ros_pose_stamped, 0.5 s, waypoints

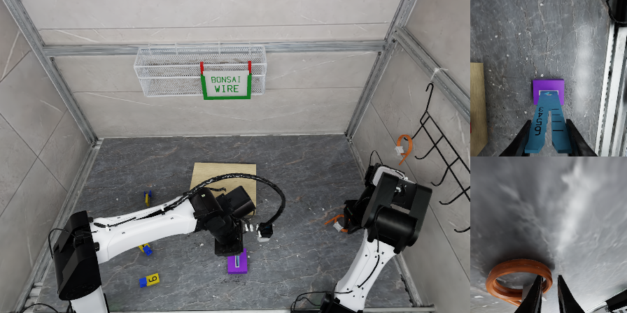R 281 -444 22, -18 20 -96, -97 -20 14, 19. L 177 -59 144, 3 -28 -96, -100 -1 -2, 38. Camera -129 -58 885, 65 0 -76, -1 -100 -1
right_pose: {position: {x: 0.2807, y: -0.4438, z: 0.0221}, orientation: {x: -0.763, y: 0.631, z: 0.137, w: 0.020}}
right_gripper: {position: 0.0194}
left_pose: {position: {x: 0.1773, y: -0.0594, z: 0.1437}, orientation: {x: 0.703, y: -0.697, z: 0.109, w: 0.091}}
left_gripper: {position: 0.0376}

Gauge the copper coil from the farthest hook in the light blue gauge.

right_pose: {position: {x: 0.2863, y: -0.4496, z: 0.0475}, orientation: {x: -0.763, y: 0.631, z: 0.137, w: 0.020}}
right_gripper: {position: 0.0188}
left_pose: {position: {x: 0.1746, y: -0.0480, z: 0.1436}, orientation: {x: 0.708, y: -0.695, z: 0.092, w: 0.088}}
left_gripper: {position: 0.0000}
